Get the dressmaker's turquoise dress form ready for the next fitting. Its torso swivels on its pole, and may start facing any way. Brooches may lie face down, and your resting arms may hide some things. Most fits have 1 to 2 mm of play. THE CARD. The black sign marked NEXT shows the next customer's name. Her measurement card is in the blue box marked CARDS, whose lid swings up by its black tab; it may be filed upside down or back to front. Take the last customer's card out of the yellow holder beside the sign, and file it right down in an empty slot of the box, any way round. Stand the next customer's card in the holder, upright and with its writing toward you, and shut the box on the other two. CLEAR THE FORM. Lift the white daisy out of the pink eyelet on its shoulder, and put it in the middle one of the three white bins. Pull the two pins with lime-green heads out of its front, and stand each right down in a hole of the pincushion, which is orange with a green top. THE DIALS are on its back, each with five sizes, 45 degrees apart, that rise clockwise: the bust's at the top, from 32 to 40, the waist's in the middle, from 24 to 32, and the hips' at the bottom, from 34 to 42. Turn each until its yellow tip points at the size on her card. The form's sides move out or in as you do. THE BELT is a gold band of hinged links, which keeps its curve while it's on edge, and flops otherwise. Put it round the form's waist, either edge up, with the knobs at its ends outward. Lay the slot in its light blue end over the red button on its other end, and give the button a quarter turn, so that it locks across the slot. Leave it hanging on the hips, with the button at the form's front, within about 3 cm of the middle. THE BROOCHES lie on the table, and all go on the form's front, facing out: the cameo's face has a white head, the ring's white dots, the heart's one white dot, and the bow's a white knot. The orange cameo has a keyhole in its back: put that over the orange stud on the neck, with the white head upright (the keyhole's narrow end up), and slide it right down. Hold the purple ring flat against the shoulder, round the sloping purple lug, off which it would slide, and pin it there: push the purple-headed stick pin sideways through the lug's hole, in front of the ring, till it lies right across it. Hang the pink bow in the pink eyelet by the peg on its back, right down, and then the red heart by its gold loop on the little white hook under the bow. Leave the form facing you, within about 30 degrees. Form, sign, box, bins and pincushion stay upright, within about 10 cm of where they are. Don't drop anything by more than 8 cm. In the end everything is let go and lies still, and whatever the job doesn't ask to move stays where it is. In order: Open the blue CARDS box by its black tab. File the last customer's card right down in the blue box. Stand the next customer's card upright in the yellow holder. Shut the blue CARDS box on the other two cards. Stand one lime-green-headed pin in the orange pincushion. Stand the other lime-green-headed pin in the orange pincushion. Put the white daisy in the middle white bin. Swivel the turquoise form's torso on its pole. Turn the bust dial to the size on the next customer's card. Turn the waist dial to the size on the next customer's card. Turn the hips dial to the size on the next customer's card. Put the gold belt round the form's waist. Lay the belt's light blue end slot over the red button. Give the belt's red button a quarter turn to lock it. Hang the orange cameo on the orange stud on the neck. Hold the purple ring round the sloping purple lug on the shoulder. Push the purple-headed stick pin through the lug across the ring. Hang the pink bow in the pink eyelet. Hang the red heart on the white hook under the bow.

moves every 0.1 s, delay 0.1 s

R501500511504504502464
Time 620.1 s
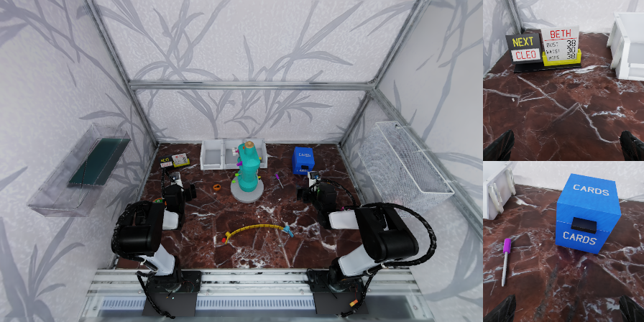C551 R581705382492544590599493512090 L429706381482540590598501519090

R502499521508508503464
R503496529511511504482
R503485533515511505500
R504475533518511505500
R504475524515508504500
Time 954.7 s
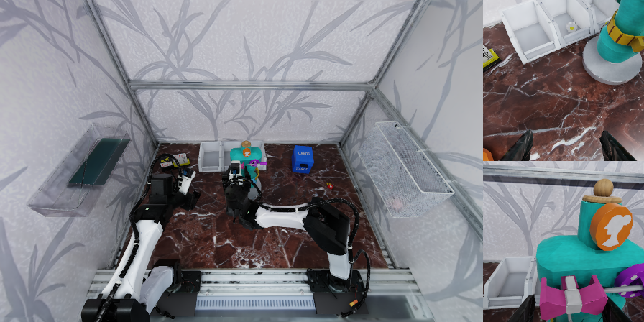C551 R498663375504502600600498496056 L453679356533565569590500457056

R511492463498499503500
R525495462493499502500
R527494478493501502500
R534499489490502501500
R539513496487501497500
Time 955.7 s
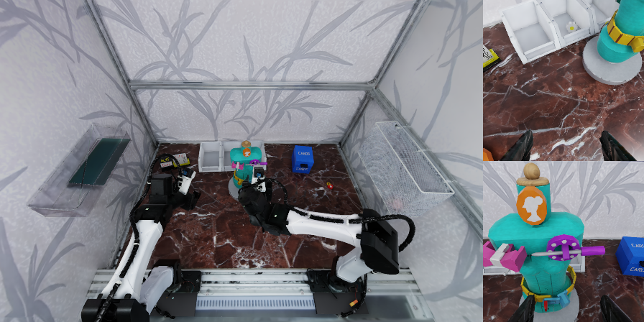C551 R520663363500526597600499500056 L453679356533565569590500457056

R542529499479495494500
R540527500480495495500
R540526501479494496500
R539526501479494496500
R538526501480493496500
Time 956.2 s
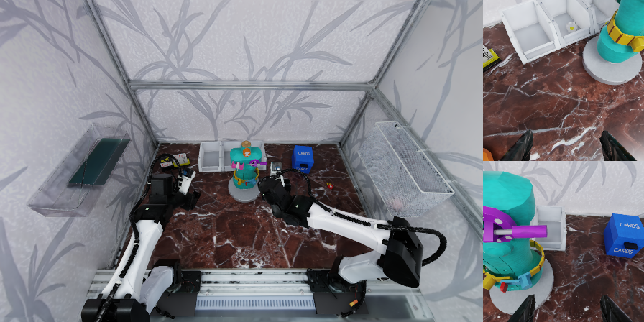C551 R537671366500547588600497502056 L453679356533565569590500457056

R536526502480492495500
R536527502479491495500
R534526503480491495500
R533524503480491495500
R532522504481490496500
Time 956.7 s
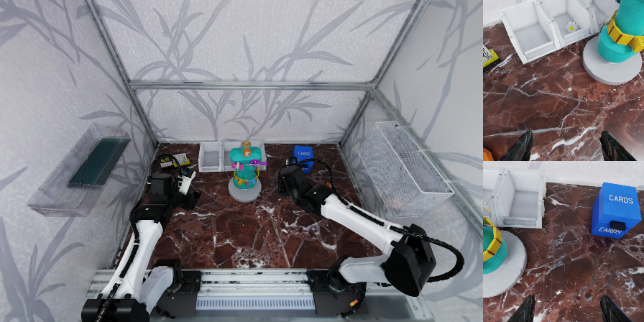C551 R554680370500567574600495505056 L453679356533565569590500457056

R531519507481490497500
R530519510481490497500
R528521511481489497500
R529522509480489497500
R518516504486490498500
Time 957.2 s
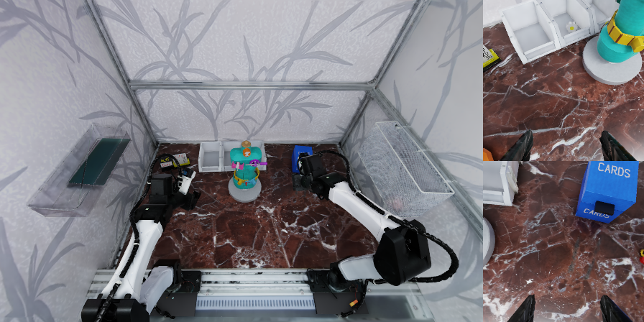C551 R570687376499582557599494510056 L453679356533565569590500457056

R518515504486491498500
R522516506485491498500
R529518511483492498500
R524515506486493498500
R522517503485492499500
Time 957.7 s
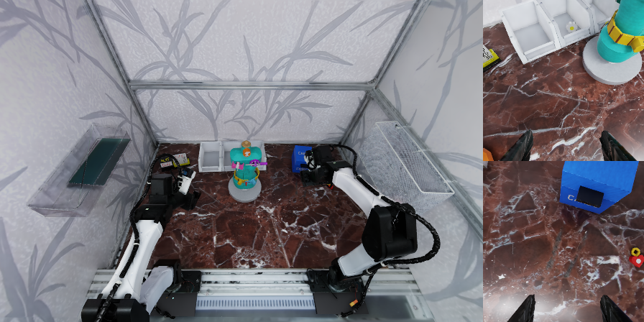C551 R582693381499590543599494514056 L453679356533565569590500457056

R523517504484492499500
R529520509482492499500
R524517503485494499500
R524517499484493499500
R525517499483493499500
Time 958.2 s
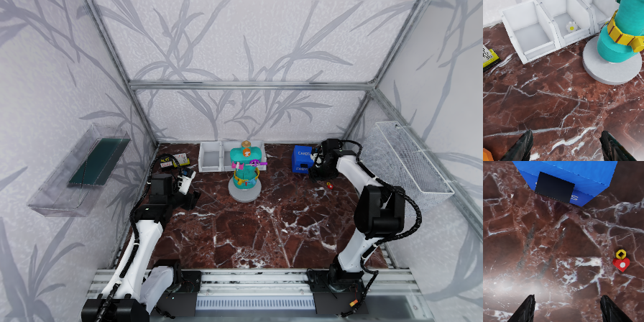C551 R593699385500596528598495519056 L453679356533565569590500457056

R531520505481493500500
R525518499484494500500
R524520494483494500500
R521517493483494500500
R523517498484494500500
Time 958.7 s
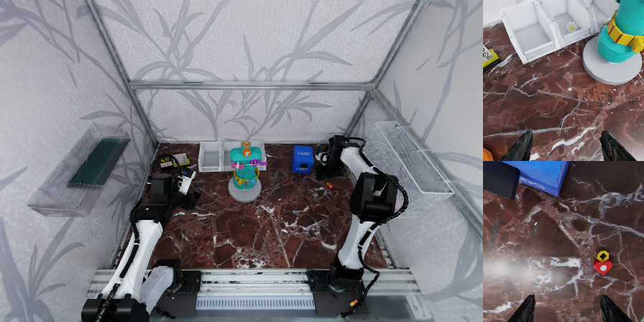C551 R604704391500599513597497523056 L453679356533565569590500457056

R523518495484495500500
R516514489487496500500
R511513487489496500500
R508512487491497501500
R509513490493497501500
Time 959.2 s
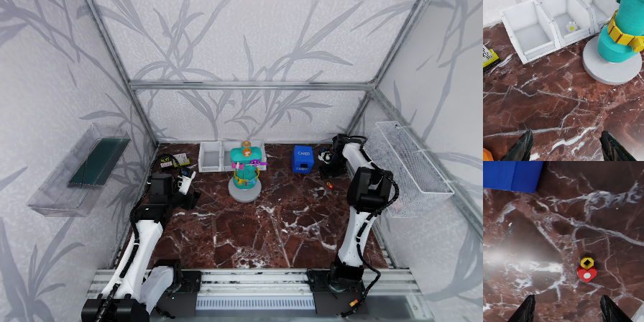C551 R610708392500600505597498526056 L453679356533565569590500457056

R510514491494498501500
R510514491494498500500
R508514492494498500500
R507516492494498501500
R507516492494498501500
